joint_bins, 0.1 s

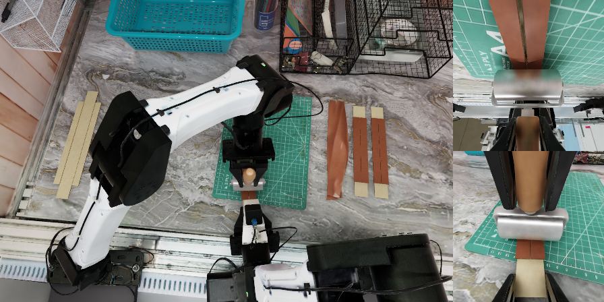R joints 96 115 43 -18 65 90, 123 -29 12, 90 8 -42, 9 -100 0, 29. L joints -50 133 111 -90 26 -48, 179 -23 76, -55 -2 -83, 5 -100 -1, 22. Camera -1 -3 721, 36 4 -93, 2 -100 -4

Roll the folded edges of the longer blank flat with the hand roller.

128 128 128 128 128 128 0 128 128 126 129 129 128 0
